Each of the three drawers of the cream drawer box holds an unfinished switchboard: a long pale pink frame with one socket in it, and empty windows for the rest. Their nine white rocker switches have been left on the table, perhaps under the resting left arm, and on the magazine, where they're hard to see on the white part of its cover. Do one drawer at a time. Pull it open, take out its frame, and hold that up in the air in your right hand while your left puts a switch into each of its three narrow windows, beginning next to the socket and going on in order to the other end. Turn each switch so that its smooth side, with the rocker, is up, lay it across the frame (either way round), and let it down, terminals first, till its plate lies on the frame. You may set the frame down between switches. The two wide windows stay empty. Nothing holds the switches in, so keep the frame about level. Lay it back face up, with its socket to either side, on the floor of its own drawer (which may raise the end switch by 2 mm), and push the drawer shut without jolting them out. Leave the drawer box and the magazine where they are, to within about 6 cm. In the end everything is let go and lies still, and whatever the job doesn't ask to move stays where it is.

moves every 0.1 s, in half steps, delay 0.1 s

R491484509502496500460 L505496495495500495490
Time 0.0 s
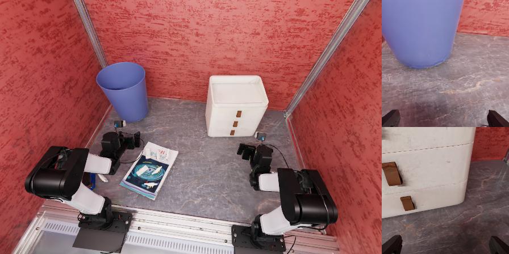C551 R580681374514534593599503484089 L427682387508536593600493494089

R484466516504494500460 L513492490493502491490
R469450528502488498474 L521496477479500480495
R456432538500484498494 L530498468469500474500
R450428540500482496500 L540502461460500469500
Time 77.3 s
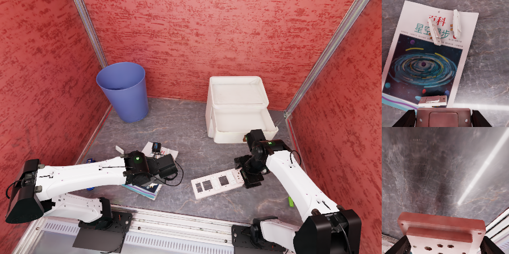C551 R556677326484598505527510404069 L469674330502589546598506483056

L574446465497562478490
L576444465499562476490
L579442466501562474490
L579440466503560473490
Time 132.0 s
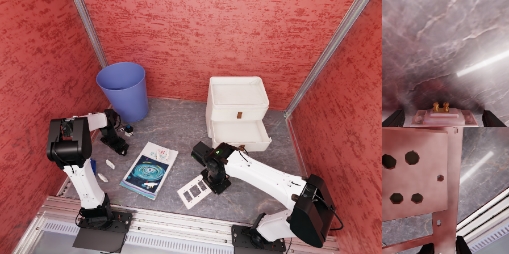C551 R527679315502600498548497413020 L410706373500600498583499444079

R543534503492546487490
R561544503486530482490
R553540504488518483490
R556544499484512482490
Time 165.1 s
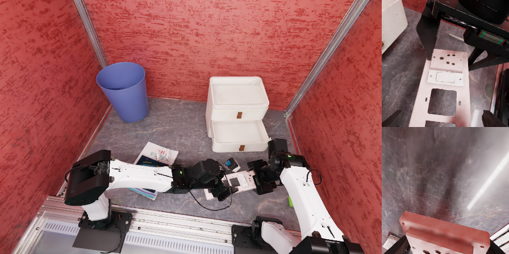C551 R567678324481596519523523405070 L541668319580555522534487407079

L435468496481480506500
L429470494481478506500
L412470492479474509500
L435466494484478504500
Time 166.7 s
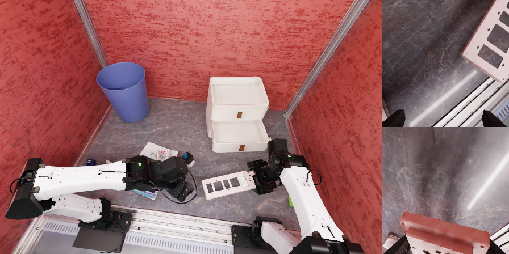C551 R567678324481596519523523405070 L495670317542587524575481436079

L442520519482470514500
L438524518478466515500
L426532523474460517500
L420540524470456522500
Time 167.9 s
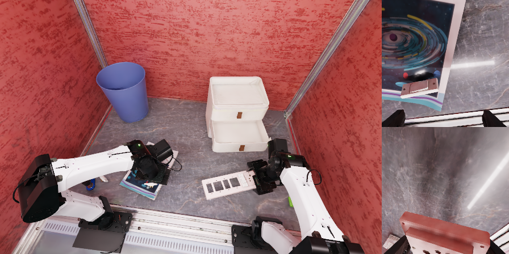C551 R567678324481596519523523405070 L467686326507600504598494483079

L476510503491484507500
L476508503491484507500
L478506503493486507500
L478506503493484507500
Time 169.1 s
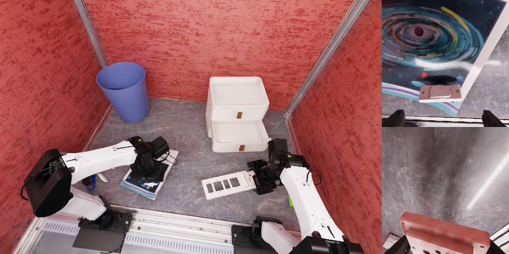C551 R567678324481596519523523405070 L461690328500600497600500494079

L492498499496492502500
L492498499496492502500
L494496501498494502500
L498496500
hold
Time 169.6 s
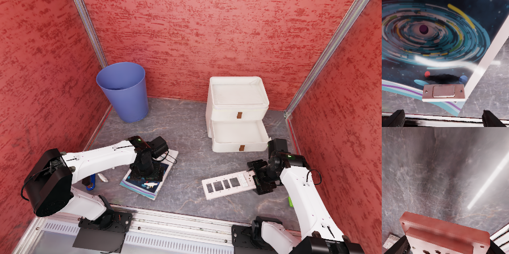C551 R567678324481596519523523405070 L459691327499600495600501496079

L502496502
L502496504
L502496504
L504496503
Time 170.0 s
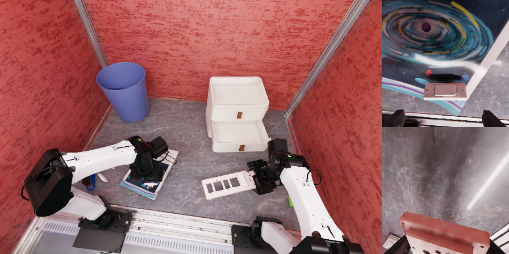C551 R567678324481596519523523405070 L459690327499600495600501497079

L502498504
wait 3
L500510502
L500520502
L500528502
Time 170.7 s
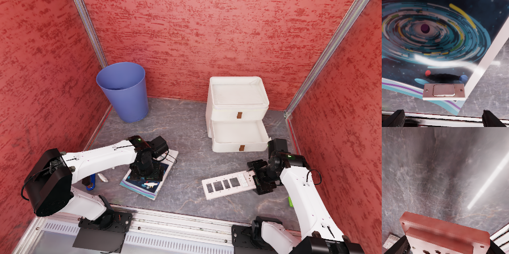C551 R567678324481596519523523405070 L460690328499600496600500497079

L498534500
L496534498
L498530500
L498526500
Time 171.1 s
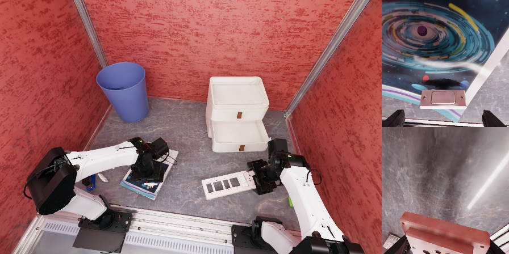C551 R567678324481596519523523405070 L460694328499600495600501497079

L498524500
L496524498
L496524498
L496524498
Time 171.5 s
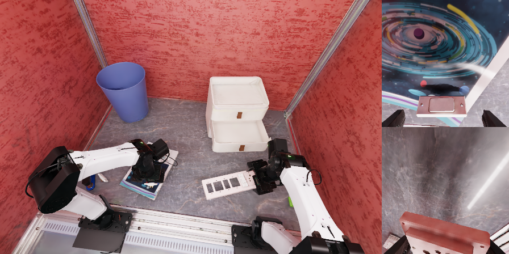C551 R567678324481596519523523405070 L460696328500600496600500497079

L496524498
L496520497
L494516497
L494514497
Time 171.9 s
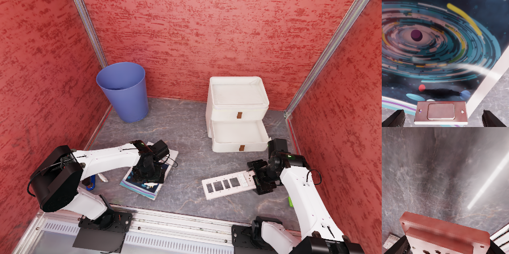C551 R567678324481596519523523405070 L460698328500600496600500497079

L494512497
L494512497
L494512497
L494510497
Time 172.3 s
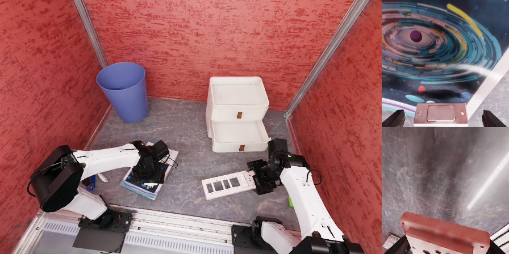C551 R567678324481596519523523405070 L460698328500600496600500497079

L498506498
hold
hold
hold
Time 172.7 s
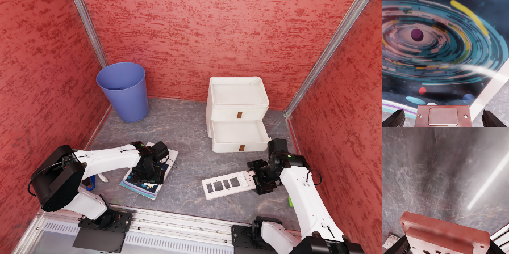C551 R567678324481596519523523405070 L460699328499600496600500497079

hold
L498500498500500500460
L498500498500500500460
L498500498500500500460
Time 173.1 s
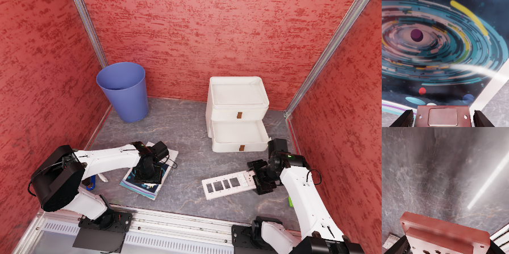C551 R567678324481596519523523405070 L459699328499600496600501497056

L500498500500500500460
L500498500500500500460
L500498500500500500460
L504480503503502496490
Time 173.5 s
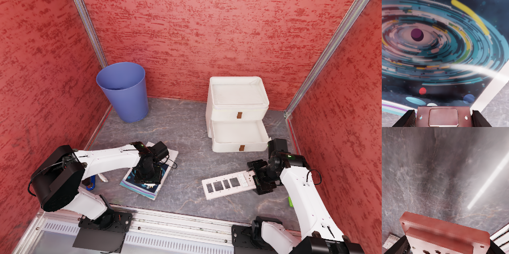C551 R567678324481596519523523405070 L459699328499600496600501497056

L507464507507506491490
L517442504512514486490
L526424501518522482490
L544424495521530477490
L553430490523536475490
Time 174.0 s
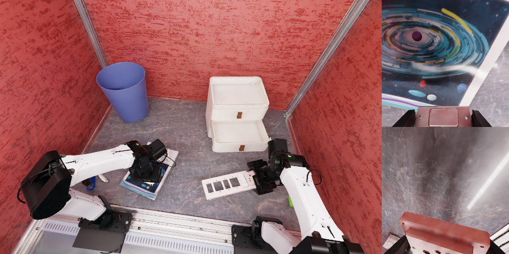C551 R567678324481596519523523405070 L462691328507600503599493489056

L557438485523540475490
L559440489525540475490
L568436494529538470490
L574432499532538466490
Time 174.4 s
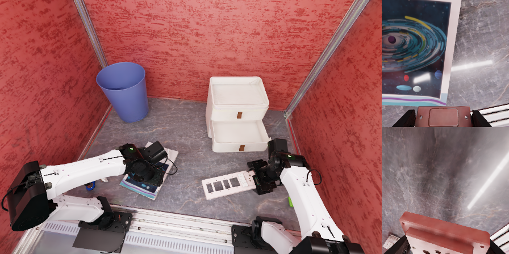C551 R567678324481596519523523405070 L468685324517598510594486469056

L581428504534536464490
L583426506536536463490
L583424506536536463490
L585420506538536461490
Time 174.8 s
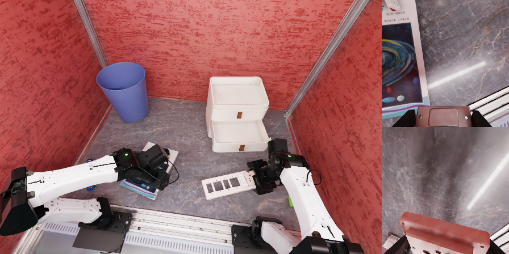C551 R567678324481596519523523405070 L477678322532593517584480450056

L585414506537536459490
L587410506539536457490
L589408503539536457490
L589404501541536455490
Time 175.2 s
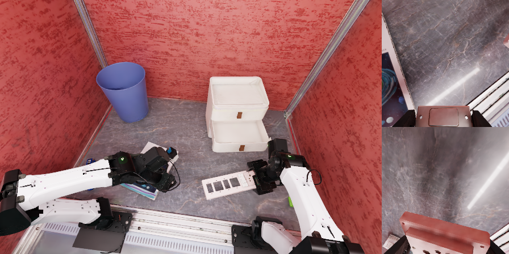C551 R567678324481596519523523405070 L486671322548585523571477433056

L587404500541534455490
L582404498541534455490
L578408495537532457490
L573414491535530459490
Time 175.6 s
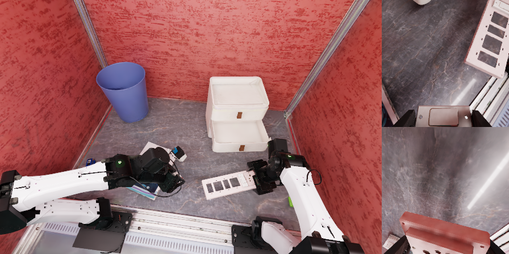C551 R567678324481596519523523405070 L495662321564572526556480420056

L573412489535530457490
L575406487537530453490
L581396488538528449490
L587388485538528445490
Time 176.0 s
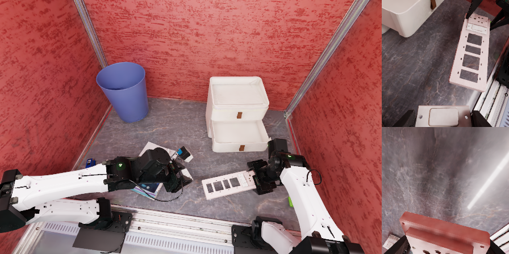C551 R567678324481596519523523405070 L503655320576559528544486411056

L597404484534528452490
L603428486531528458490
L597460486523522473490
L589472487516518480490
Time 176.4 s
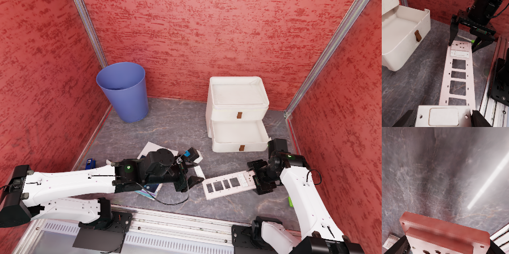C551 R567678324481596519523523405070 L515652320584547525532493406056

L585470490512514478490
L588464493511512476490
L582466494509510475490
L578472495507508477490
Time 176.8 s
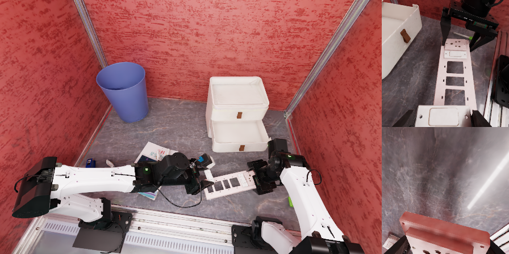C551 R567678324481596519523523405070 L524659319584549522528495404056

L566474494506508479490
L560472493506506481490
L547460492506506479490
L545456493507506477490
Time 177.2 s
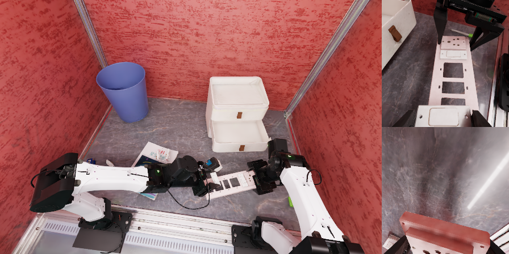C551 R567678324481596519523523405070 L529665319584551521527495404056

L546458494507504477490
L542456495506504479490
L542460495506504479490
L540456495506504479490
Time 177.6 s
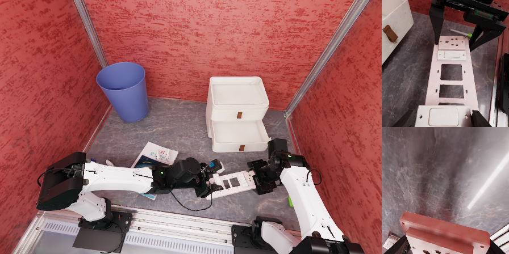C551 R567678324481596519523523405070 L531667319584550521527495404056

L542458495506504479490
L542460495506504479490
L542460495506504479490
L542460495506504479490
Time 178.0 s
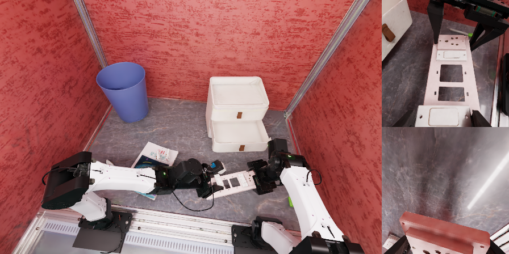C551 R567678324481596519523523405070 L533669319584550521526495404056

L540456495506504479490
L536450496506504479490
L534446494506504479490
L532446494506504479490
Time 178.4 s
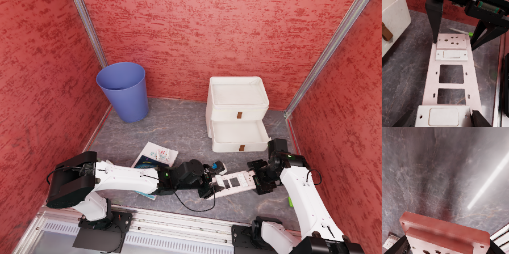C551 R567678324481596519523523405070 L534670319584550521526495404056

L532448494506504479490
L530450494504504481490
L526456495504502483490
L518468496503502488490
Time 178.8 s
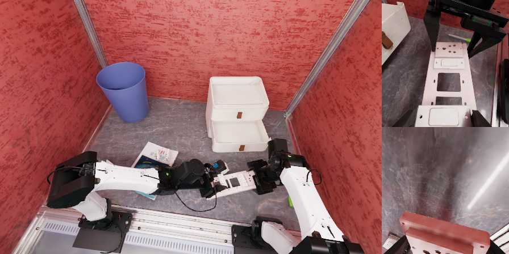C551 R567678324481596519523523405070 L537665319587544521525496403056

L508486497501502494490
hold
hold
L498504500
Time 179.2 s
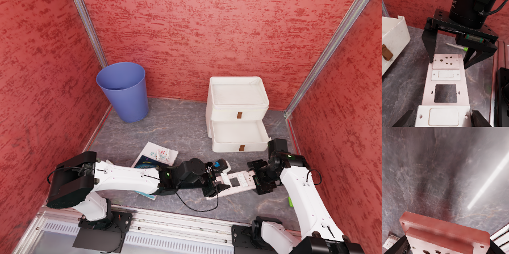C551 R567678324481596519523523405070 L538663319589541521524496403056

L498504500
L498504500
L498504502
L498504502
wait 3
L502512498500500500490
L506522497500500498490
L510526499500502496490
L510528499501502494490
L506530497499502494490
